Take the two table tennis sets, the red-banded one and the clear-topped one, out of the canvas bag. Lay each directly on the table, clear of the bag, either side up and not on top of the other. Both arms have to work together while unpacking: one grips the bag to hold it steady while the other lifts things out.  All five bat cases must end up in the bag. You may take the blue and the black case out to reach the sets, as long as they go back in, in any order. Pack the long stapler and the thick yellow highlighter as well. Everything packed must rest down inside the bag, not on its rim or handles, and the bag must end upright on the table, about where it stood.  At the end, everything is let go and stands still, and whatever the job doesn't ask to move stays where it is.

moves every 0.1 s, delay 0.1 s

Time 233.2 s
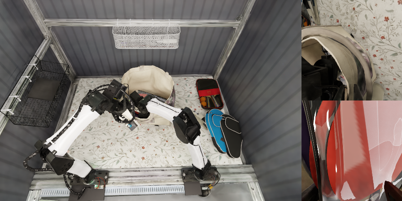C555 R498726384508589545521455587091 L482676348545586524428550452011

R519505495497494492500 L495506500498498503491
R519505497497495492500 L495506500498497503491
R518505498498496492500 L495506500498497503491
R517505500498497493500 L495506500498497503491
R517505501499498493500 L495506500498497503491
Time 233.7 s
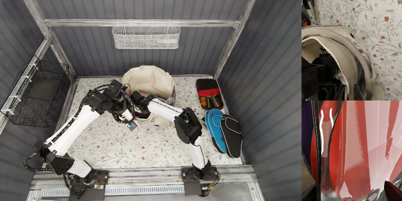C555 R500726384508589544516455588091 L482676348545586524428550452011

R517505503499499494500 L495506500498497503491
R515505502500499494500 L495506500498497503491
R515505502500499494500 L495506500498497503491
R515505502500500495500 L495506500498497503491
R515505502500500495500 L495506500498497503491
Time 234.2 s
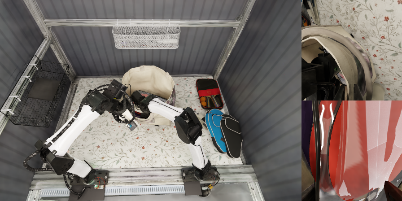C555 R501726384508589544514455588091 L482676348545586524428550452011

R515505502500500495500 L495506500498497503491
R515505502500500495500 L495506500498497503491
R514505502500500495500 L495506500498497503491
R511506501499500495500 L494506500498497503491
R509505501499501496500 L493506499498496503491
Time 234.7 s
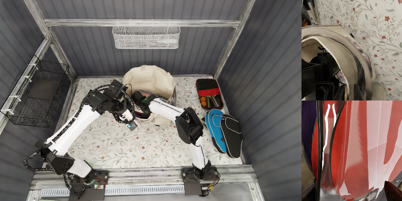C555 R502726384509589544512455588091 L482676348545586524427551454011

R508505501499501497500 L493505499497496503491
R507505502500501497500 L493505499497496503491
R506505501500501497500 L493505499497496503491
R506505501 L493505499497496503491
R506505501 L493505499497496503491
R505504501 L493505499497496503491
R505504501 L493505499497496503491
R504504500 L492505498497496503491
R503504500 L492505498497495503491
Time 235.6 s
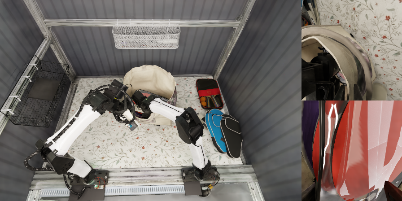C555 R503726385510589545512454588091 L483676348545586524427551455011

R502504500 L492505498497495503491
R502504500 L492505498497495503491
R502503500 L492504498497495503491
R502503500 L492505498497495503491
R502503500 L492504498497495503491
R501503500 L492504498497495503491
R501503500 L492504498497495503491
R501503500 L492504498497495503491
R501503500 L492504498497495503491
R501503500 L492504499498495503491
R501503500 L493504499498495503491
R501503500 L493504499498495503491
R501500499 L492501498497495503491
R500498499 L492499498497495503491
R500495499499501499500 L492496498497495503491
R500493498 L492493499498495503491
R498490498 L492491498498496502491
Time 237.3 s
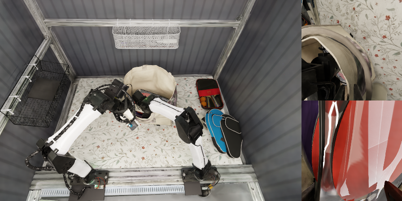C555 R504726385512589544512455588091 L483676349545586523427550454010

R496486497499500501500 L491489497499496502491
R496483496 L491487496499496501491
R495480496 L491484496499496501491
R493476495501499503500 L491485495500496500491
R493472495501499504500 L491485494500496500491
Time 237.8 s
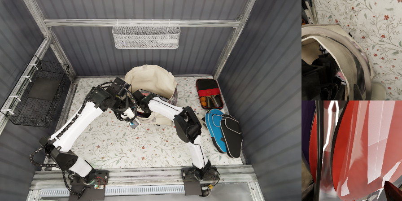C555 R505727385515589542511456589091 L483676350542588522426548453010

R492468494502499504500 L491485494501496499492
R492464494502499505500 L491485494501496499492
R491461494503498506500 L491485494501496499492
R490457494504497507500 L492485494501497499492
R488453495505497508500 L492485494501497499492
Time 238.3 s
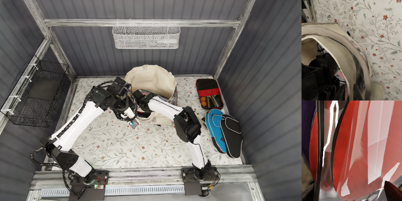C555 R506727385517590541511457590091 L483676350542588521426546452010

R488449495506497509500 L493485495501497498492
R487445495507497509500 L493486495502497498492
R487441497509497510500 L494487496502498498492
R488437498510497510500 L495487497503498498492
R488433498511497510500 L495487497503499498492
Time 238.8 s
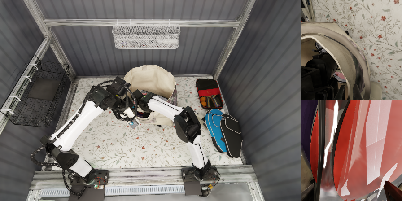C555 R506725384518590539510459590091 L482676349540589521426545450009

R488428500513497510500 L496488497503499498492
R488426501514497510500 L497489498503499498492
R487430502514497511500 L498490499503500498492
R488429505516497511500 L500491501503501498493
R489427507517498510500 L501493502503501498493
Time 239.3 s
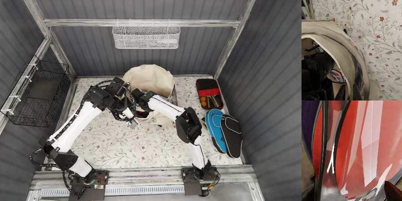C555 R506721382518590539509459591091 L481674348540589521427545448009

R489430507517498510500 L502494502503501498493
R490427508519498510500 L502495502503501498493
R490426509520498510500 L503497502502502498493
R490429508519498510500 L503498502
R491426510520499511500 L503499501
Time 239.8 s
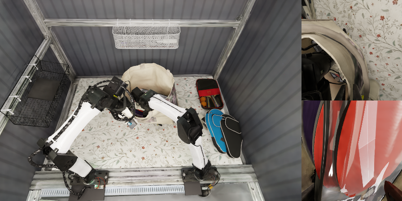C555 R507717383519589542509456589091 L480673348540589523427546449009

R490429509519499511500 L503500501
R491425510520499512500 L503500500
R490427510519499512500 L502501500
R489428509519499512500 L503501500
R489430508518499512500 L503501499
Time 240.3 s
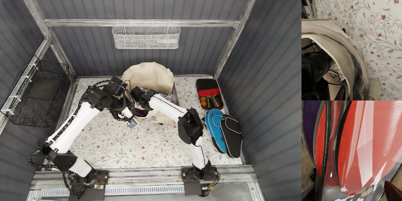C555 R507715384520588544508454588091 L480673348541588523428547450009

R490428510519500513500 L502502499
R489429510519499513500 L502502499
R488430509519499514500 L502502499
R489426511520500514500 L502502499
R489426511520500514500 L502502499
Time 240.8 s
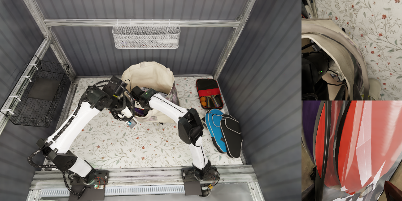C555 R508713384521587545508452588091 L480672349541588524428547450009

R489427510519500514500 L502502499
R489429509519500515500 L501502498
R488431509518499515500 L501502498
R489428511519500515500 L501503498
R489429511519500515500 L501502498
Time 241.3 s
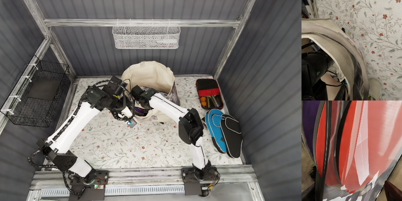C555 R508711385521586546508451587091 L480672349541588524428548450009

R491431512519501515500 L500502498
R493437512517501514500 L501503497
R493443511516501513500 L501502498
R493443512516501513500 L501502498
R494442513516502513500 L501502498
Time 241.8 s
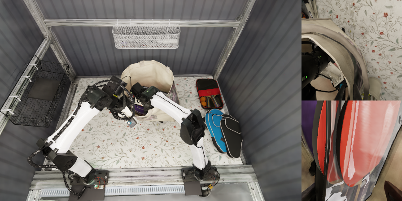C555 R508706386518585550510448585091 L480672350541588525428548450009

R495440514517502513500 L501502498
R495441514517502513500 L501502498
R495445513517502513500 L502502497
R495446512516502512500 L501502497
R495446512516502512500 L501502497
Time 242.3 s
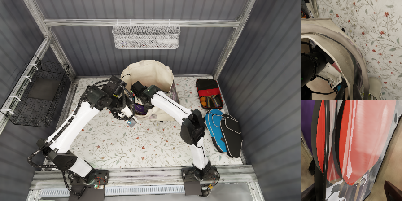C555 R508704386518584551511447584091 L480672350541588526428548450009

R495446512516502512500 L501502497
R494447512516502512500 L501502497
R494448512516502512500 L501502497
R494451512516502512500 L501502497
R495459511514501510500 L501502497
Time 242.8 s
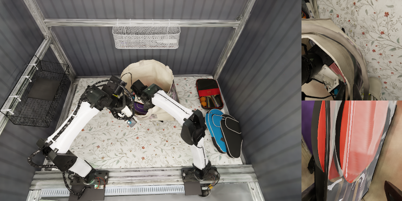C555 R508699387516583553513445583091 L480672350541587526429548449009

R495473509510501508500 L501502497
R493490506505500505500 L503500499
R489505498498497503500 L507494507505500497493
R484512490495494503500 L507492512505497495493
R483513488493494503500 L507492512505496495493
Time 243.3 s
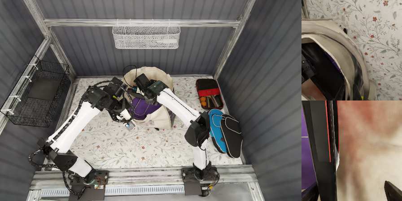C555 R511687393516574566521432571091 L478675346537591518424541450009

R486514489493495503500 L507492512505496495493
R487514489493495503500 L507492512505497495493
R490513490493496502500 L507493511505497496493
R494512492494497501500 L506494510505498496493
R498509495496498500500 L505494508505499497493
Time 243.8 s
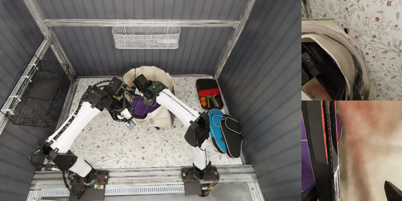C555 R508688392511576564520435573091 L479674347538590520426543448009

R500508497497499499500 L504495507504501498493
R501505498 L503496506504501499493
R502501500 L502496505504502499493
L502496505504502499493
L502496505504501499493
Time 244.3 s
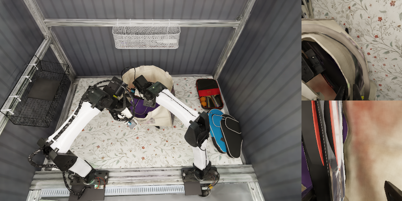C555 R507690390510578562519437576091 L479674347539590521428544447009

L502496504503501499493
L501497503503501499493
L501497503
L500498502
L499498501
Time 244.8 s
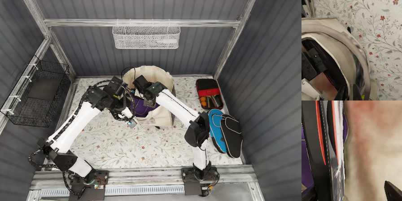C555 R507690390510578562519438576091 L480674348540589522428546448009

L499499500
hold
L498499499
L498499499
L498499499
L498499499
L498499499
L498499499
R499504501500499503493
R498508502499498505493
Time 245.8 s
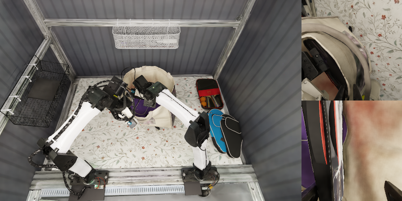C555 R507691390510578562518438576090 L480673349541588523428547449009

R497511501498496507486
R496507501498495510489
R496503502500495512484
R495498502501494513490
R493496501502494513485
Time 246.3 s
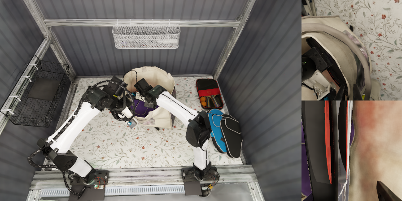C555 R507699390506581559518441579067 L480673349541588523428547449009

R492495501502494512489
R493495499502496510483
R494493497502497508488
R495492496502498507483
R495492494502498506488
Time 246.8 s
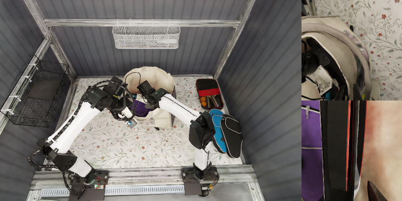C555 R506702390498581558518443580042 L480673349541588524428547449010

R495491493502499506461
R495491493502499505467
R496489495502499505477
R497489497502500505478
R498489497502500505478
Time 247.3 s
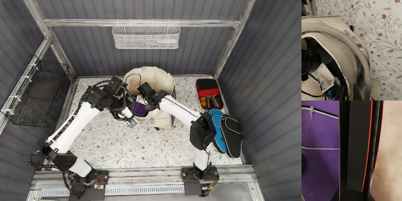C555 R505704388497581558518443580023 L480673349541588524428547449010

R498488497502500505478
R498488497501500505490
R498488498501500505490
R498488498501500505490
R498489498501500504490
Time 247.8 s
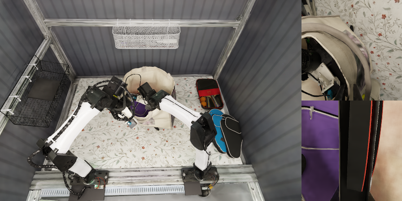C555 R505703388496581558519443580023 L480673349541588524428547449010

R498491499501500504490
R498493500501500503490 L502503501
R498495500 L501503501
R497495501 L501503502
R498495501 L500503502
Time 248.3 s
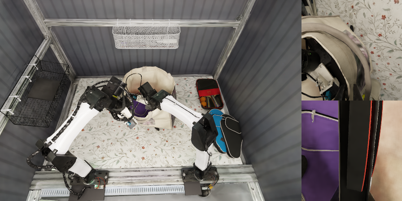C555 R505702387495581558520444580023 L480672348541588524428548450010

R499496502 L501503502
R499496502 L501503502
R499496502 L500503502
R499496502 L500503502
R499497502 L500503502
R500497502 L500503502
R499497502 L500503502
R499497502 L500503502
R499497502 L500503502
R499497502 L500502502
R499497502 L500502501
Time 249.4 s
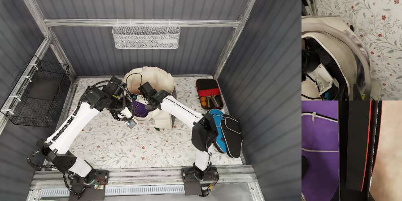C555 R505702387494581558520444580023 L480673348541588523428547449010

R499498502
hold
hold
hold
R501489500500501501490 L500501499
R502478499500502502490 L499502499
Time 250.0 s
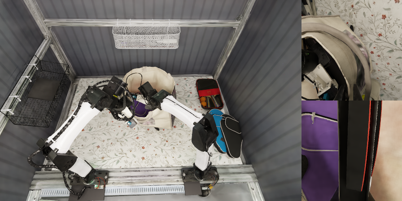C555 R505701387493581559521443580023 L480673349541588524428547449010

R502469498500503504490 L499504499
R502466496499503505490 L500505498
R504465493499504506490 L501506497
R504464490499504507490 L501506496
R504461487500505510490 L501505495
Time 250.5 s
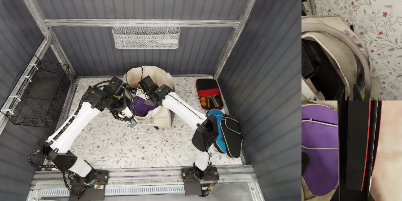C555 R504688388491579561526443578022 L480674350540588525428547449010

R504459486502506512490 L500504494
R504470488501505510490 L499504493498502500492
R501469491503505511490 L499503492497502500492
R497468492505504513490 L499504492497502500492
R496477494504503510490 L498503493497502500492
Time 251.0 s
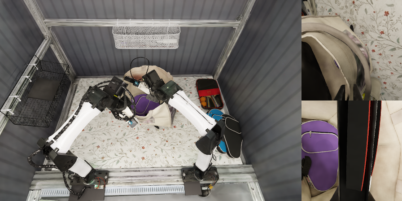C555 R506673385485573566539443572022 L480674350540588526428548449010

R492469496506501508490 L499503493497502500492
R489462499507500505490 L500503494
R487459500508500503490 L500503494
R486461503510498498490 L500503495
R485472507510496493490 L500503495
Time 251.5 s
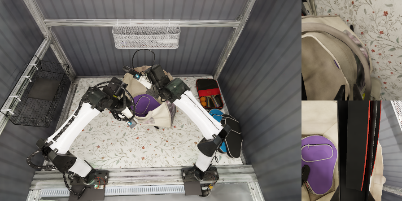C555 R505654383477563574547440565022 L480674350540588526428548450010

R487488509507496489490 L501502496
R489490511508494485490 L501502496
R490484512512492483490 L501502496
R501485514511492480490 L501502496
R511489516510492477490 L500502497
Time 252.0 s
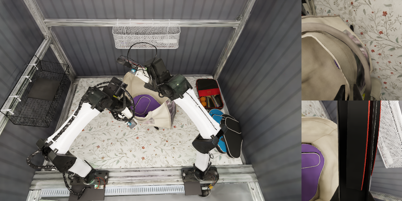C555 R503640384475552582539428558022 L480674350540588525427547451010

R524497519507494474490 L500502497
R533507522504496471490 L500502497
R526512518501498476490 L501502496
R527510514500497477490 L501502497
R530507512500497477490 L500502497
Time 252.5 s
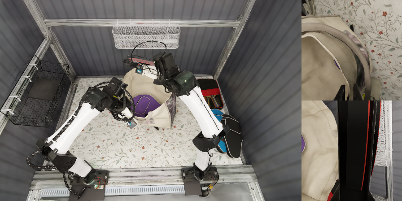C555 R513636389484550585516416552022 L480674349540588525427547451010

R525505510500497481490 L500502497
R532503511500498482490 L500501498
R536502510499499482490 L500501498
R535501509499499483490
R537504509498500483490
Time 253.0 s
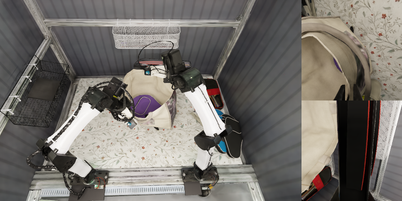C555 R526637393495553585497415553022 L480674349541588524427547450010

R538506510498501484490
R541507511497502484490 L499501502
R528508509497501488490 L498501502
R526513511496503491490 L498501502
R528519512496504492490 L498501502
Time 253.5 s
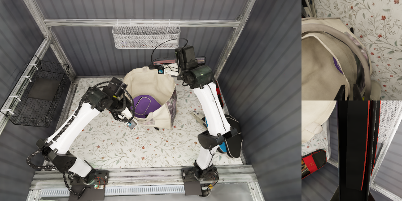C555 R542636397507553585487416553022 L481674348542588523427547450010

R535523514495506493490 L498501502
R527517513497505494490 L498501502
R524515516500505499490 L498501502
R523518519502505502490 L499501502
R526524521502506504490 L499501502
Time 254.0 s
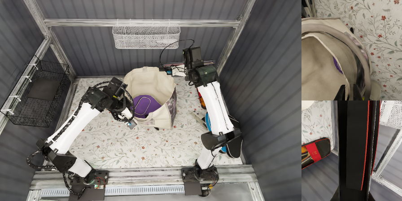C555 R555643399518557580487420559022 L481674348542588523427547450010

R528528525503506507490 L498501502
R524529528505504509490 L498501502
R518530529506502512490 L498501502
R512530531508499514490 L499501502
R508529533509497516490 L499501502
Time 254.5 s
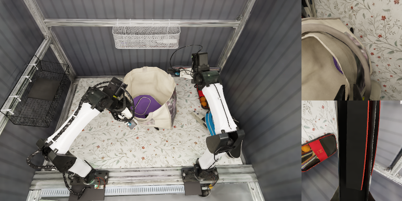C555 R568656405523559577498421561022 L481674348542588523427547450010

R506529534510496516490 L499501502
R501528536510494516490 L498501502
R498528537510493516490 L498501502
R495529538510491516490 L499501502
R493521532508492513490
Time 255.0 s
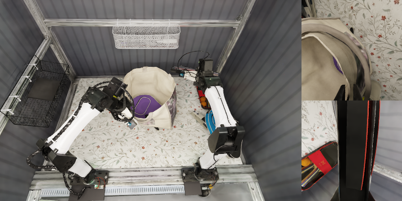C555 R574669414514558580510419557022 L481674348542588523428547450009

R489529534505491511490 L499501502
R486536537503490511490 L498501502
R485545540502488511490 L499501502
R483551541499487510490
R481551540498487509490
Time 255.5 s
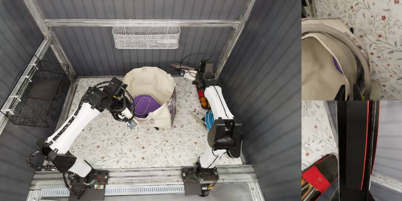C555 R573678424501555583516418554022 L480674348541588523428547449009

R479547539498486508490
R481530529500488506490
R480521530501488505490
R478517533502486504490
R474521539502485503490
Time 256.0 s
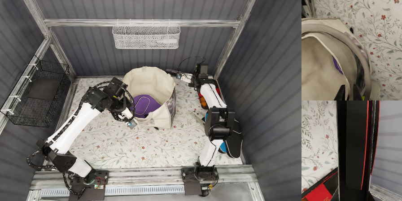C555 R568694433491561579515423562022 L480674348541588523428547449009

R477523529500486503490
R475532525497486502490
R471534525496484501490
R466536530495483501490
R469532521495485501490
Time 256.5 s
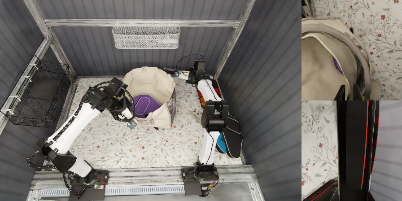C555 R565700445484561578509423563022 L480675348541588523427547450009

R469540515494485501490
R470546512494484501490
R474542513496486501490
R477547507499488502490
R479549501503489502490
